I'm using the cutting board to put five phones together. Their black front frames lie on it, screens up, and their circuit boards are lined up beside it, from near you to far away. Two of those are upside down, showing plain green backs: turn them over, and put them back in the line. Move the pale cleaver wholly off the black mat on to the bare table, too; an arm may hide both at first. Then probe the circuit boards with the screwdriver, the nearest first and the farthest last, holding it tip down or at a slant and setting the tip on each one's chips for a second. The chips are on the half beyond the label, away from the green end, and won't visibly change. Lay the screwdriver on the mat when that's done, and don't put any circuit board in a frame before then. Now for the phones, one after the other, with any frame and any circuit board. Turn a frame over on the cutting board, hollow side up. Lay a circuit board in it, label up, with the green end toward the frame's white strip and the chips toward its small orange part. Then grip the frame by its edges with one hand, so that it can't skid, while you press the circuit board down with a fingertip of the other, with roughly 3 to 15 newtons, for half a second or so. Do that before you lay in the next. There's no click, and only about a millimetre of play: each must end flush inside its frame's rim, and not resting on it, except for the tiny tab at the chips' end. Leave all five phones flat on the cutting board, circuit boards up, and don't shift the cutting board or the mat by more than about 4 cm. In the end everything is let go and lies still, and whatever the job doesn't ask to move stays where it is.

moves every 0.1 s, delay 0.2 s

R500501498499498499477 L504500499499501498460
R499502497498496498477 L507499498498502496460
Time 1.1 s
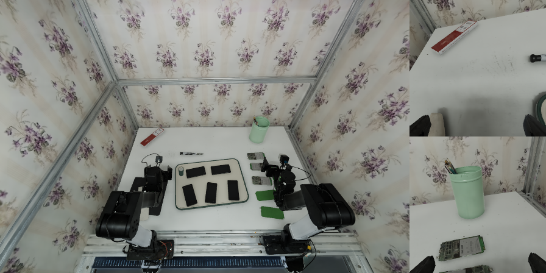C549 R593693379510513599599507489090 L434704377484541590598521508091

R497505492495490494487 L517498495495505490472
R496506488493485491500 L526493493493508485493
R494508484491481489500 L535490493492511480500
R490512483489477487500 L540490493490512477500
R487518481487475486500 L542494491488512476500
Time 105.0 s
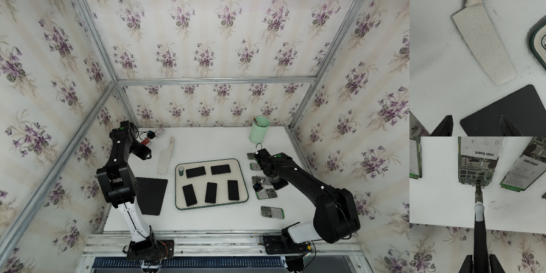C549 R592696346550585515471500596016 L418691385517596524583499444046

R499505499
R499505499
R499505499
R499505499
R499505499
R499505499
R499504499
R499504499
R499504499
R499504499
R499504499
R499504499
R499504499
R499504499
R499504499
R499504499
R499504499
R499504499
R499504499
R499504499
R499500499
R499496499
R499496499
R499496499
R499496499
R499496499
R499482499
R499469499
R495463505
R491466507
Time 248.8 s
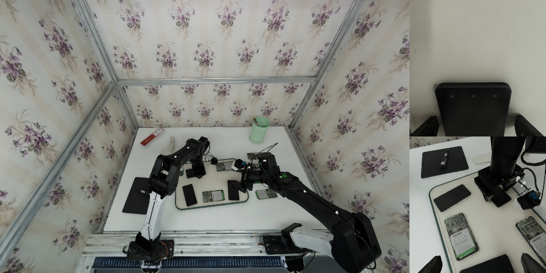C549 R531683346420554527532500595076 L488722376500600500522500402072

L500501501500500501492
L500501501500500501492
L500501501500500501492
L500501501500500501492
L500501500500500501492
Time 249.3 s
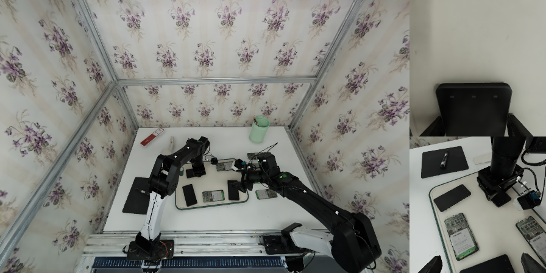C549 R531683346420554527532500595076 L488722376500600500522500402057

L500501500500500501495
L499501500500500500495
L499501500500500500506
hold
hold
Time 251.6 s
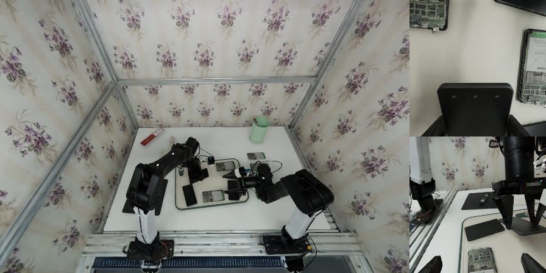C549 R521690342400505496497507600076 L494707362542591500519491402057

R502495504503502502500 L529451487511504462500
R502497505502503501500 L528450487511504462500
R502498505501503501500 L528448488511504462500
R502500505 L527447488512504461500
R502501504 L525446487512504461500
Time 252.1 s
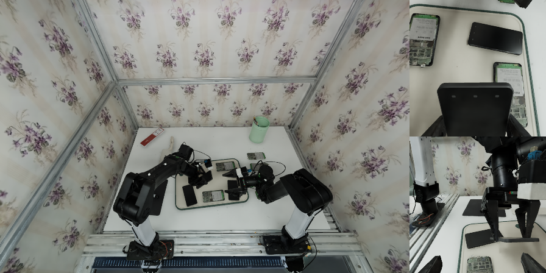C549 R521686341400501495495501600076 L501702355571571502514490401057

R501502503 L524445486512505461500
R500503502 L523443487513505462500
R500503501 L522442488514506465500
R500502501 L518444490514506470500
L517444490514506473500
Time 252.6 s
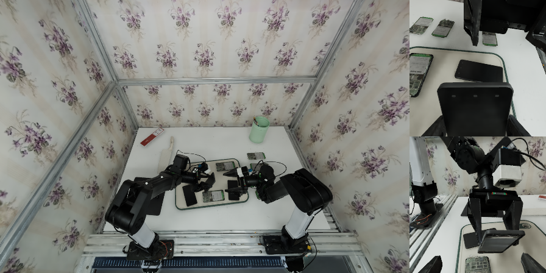C549 R522686342400500496496501600076 L507697349591542506512487402057

L514449489514506476500
L512455488512506479500
L510461488511506482500
L508465488510505484500
L507467487510505485500
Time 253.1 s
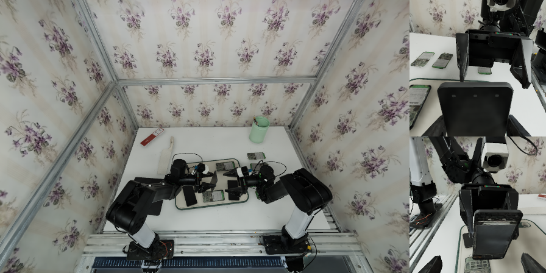C549 R522687342400500497497501600076 L511689346598517507509491401057

L506469487510505485500
L505471489509505488500
L503473490509504491500
L501474491509504493500
L501478491508504494500
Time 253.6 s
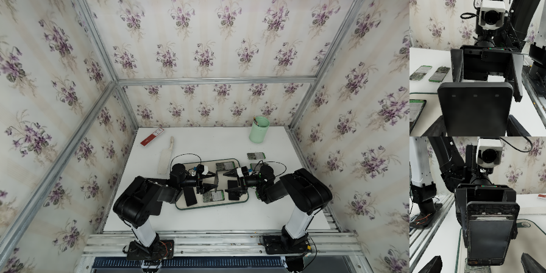C549 R522687342400500497497501600076 L513686345600507507507491401057

L500480491508504495500
L500482491507504496500
L500485492506503497500
L500487494505502497500
L500489497504501498500
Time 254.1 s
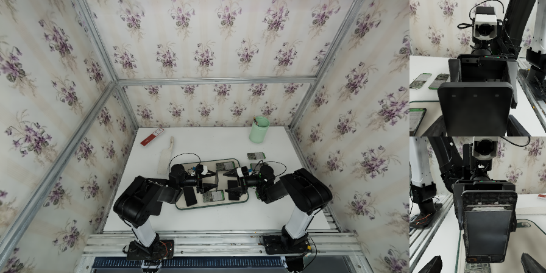C549 R522687342400500497497501600076 L513683344600503505505495400057

L500494499
hold
hold
L500502501
L500502501
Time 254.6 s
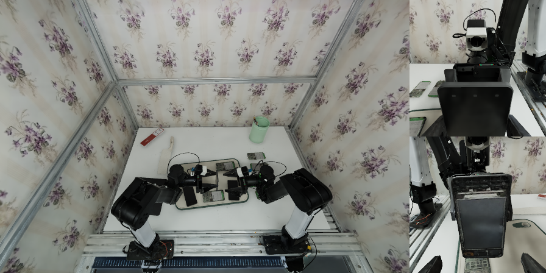C549 R522687342400500497497501600076 L513679342600501503503499400057

L500502501
L500502501
L500502501
L500502501
L500502501
L500502501
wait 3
R494500500
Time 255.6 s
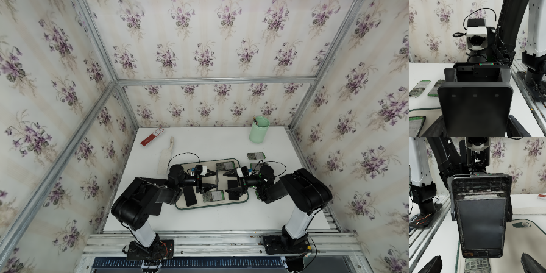C549 R522687342400501497497501600076 L513680342600501503503499400057

R489500500
R484500501
R482499500
R484499501501501501500
R487499501
R488498502
R488495501
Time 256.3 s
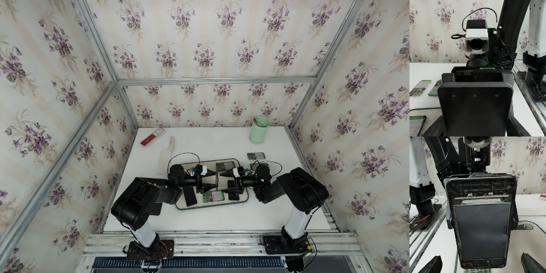C549 R517687342400501497497502600076 L513680343600501504504499400057

R490495501
R491496501
R491497501
R492496500
R494497499
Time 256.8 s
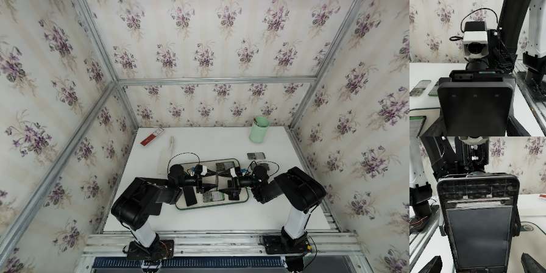C549 R515688343400501498498502600076 L513680343600501504504499400057

R496497499
R496498499
R496498499
R496498499
R497497499501500501495
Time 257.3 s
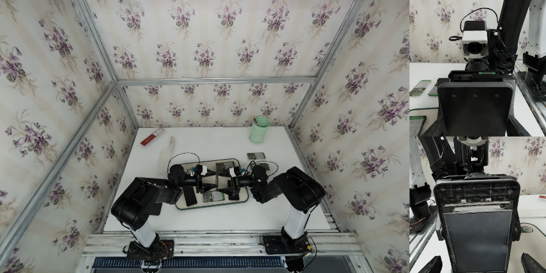C549 R514687343400501498498502600076 L513680343600501504504499400057

R498497500501500501495
R499497500501500501492
R500498500501500501492
R500499500501500500492
R500500500500500500492
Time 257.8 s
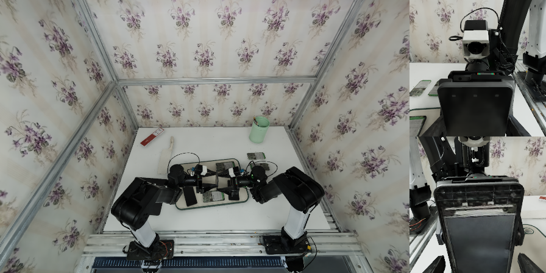C549 R513687343400500498498501600066 L513680343600501504504499400057

R500500500500500500492
R500500500500500500492
R500500500500500500492
R500500500500500500495
R500500500500500500495
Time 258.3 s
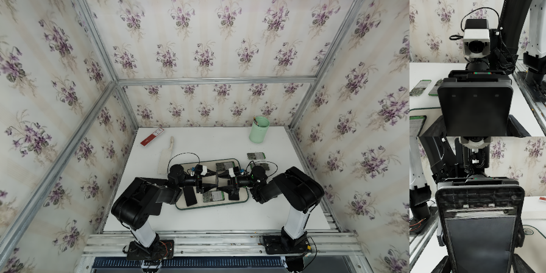C549 R513687343400500498498501600057 L513680343600501504504498400057

R500500500500500500506
hold
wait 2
L500500500500500500522
L500500500500500500522
L500500500500500500514
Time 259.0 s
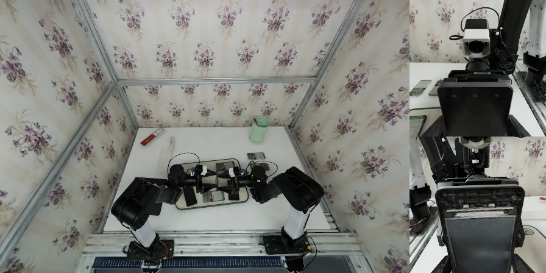C549 R513687343400500498498501600057 L513680343600501504504499400061

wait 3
L496499500
L492498500
R499502501500500497500 L477497500499499501500
R499503502501500494500 L464495500499499502500
R499503502501500495500 L468493500
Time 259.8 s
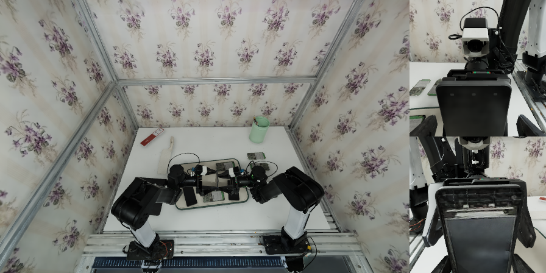C549 R513687343400500498498501600057 L512681342600502503503498400078

R497504504503500489500 L473496501498496506500
R495508507503499483500 L478504502494494510500
R494512509503499477500 L472509505490489515500
R495519508502498473500 L467513510488485518500
R498531504499498469500 L465516513486483520500
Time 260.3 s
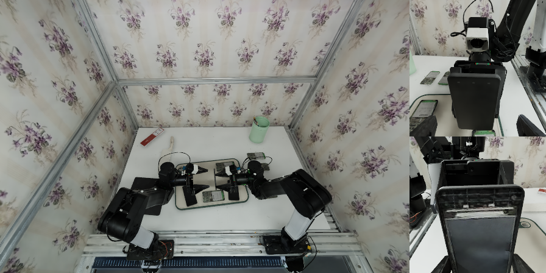C549 R511688346401511499499499600057 L502679344599507510510497401078

R500536501498498466500 L465519514485482521500
R502535499498498466500 L463521512484482521500
R503533499498497466500 L463520511484482521500
R504536499497497466500 L462517510485482521500
R506537500497498466500 L462514510486482521500
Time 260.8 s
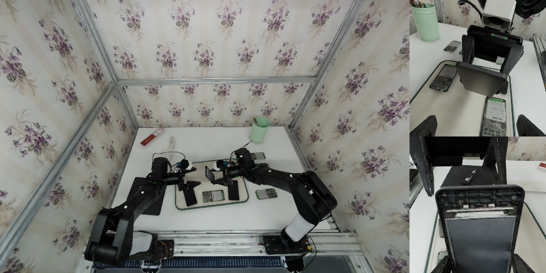C549 R506691353409542500498494600057 L489683349591531528532489406078

R507534499498498466500 L461512509487482521500
R507531500498498467500 L460511509488481521500
R507528501498498467500 L459510509488481521500
R507527502498498467500 L459508509488481521500
R509526501498498467500 L458507510488481521500
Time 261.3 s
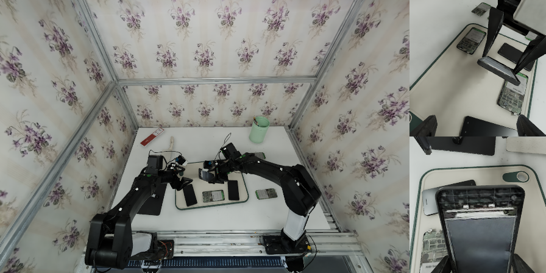C549 R503700357432573500495495600057 L476690354573557538555486418078

R510525501498498467500 L458509511488481521500
R511524500498498467500 L457512510487480521500
R512524500498498467500 L457512509487479521500
R513523500497498467500 L462508507489481517500
R515522499497498466500 L467504506491484514500
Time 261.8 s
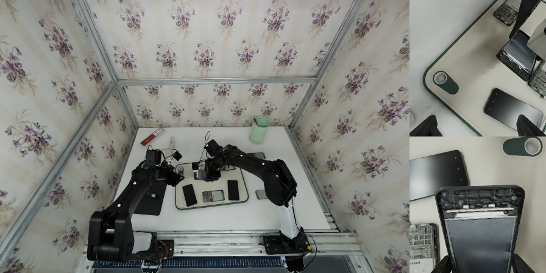C549 R499708363464593503491494599057 L462695360544580542574494433078

R517519497496499469500 L476500503494488509500
R519516494496499473500 L483497501496491506500
R522511489494500479500 L489495500498494503500
R522506488494501485500 L492494501499495501500
R520503488494501490500 L494492502499496500500
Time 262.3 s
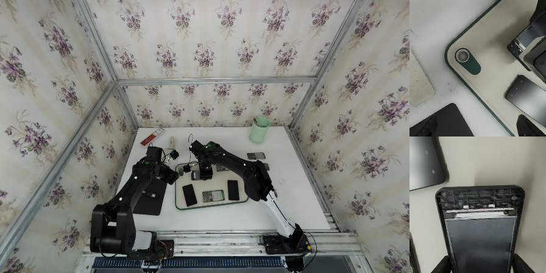C549 R497714367492600505487494599057 L455697361529587540581500442078

R515502489495501493500 L495492502499496500500
R512508490495501495500 L496493502500497500500
R510512491495500496500 L498498500
R509514491495500496500 L498500498
R507515493496500497500
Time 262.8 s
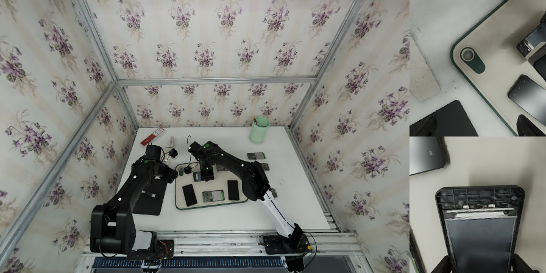C549 R500715366498600504488496599057 L454696361527587541583500444078

R505514495497500498500
R505516495497500498500
R505516495497500498500
R504516495497500498500
R505513495497500498500
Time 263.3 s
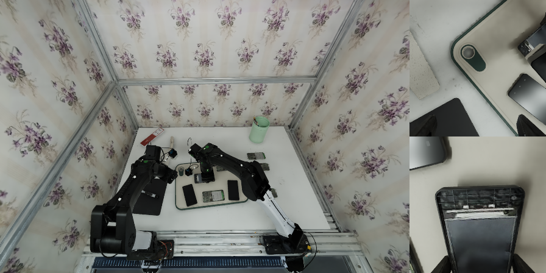C549 R501718365499600503488497599057 L454696361527588540583500445078

R505511495497500498500
R505510494497500498500
R505509494497500498500
R505508494497500498500
R505507494497500498522
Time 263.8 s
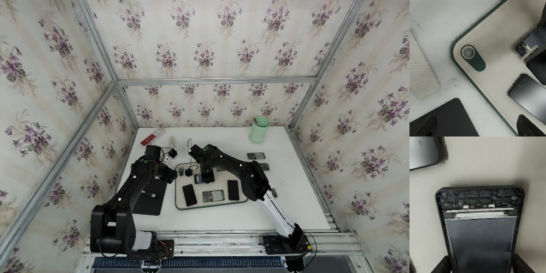C549 R501720365499600503488497599057 L454696361527588540583500445078

R505506495497500498522
R503504496498500499514
R502503497
R502502497
hold
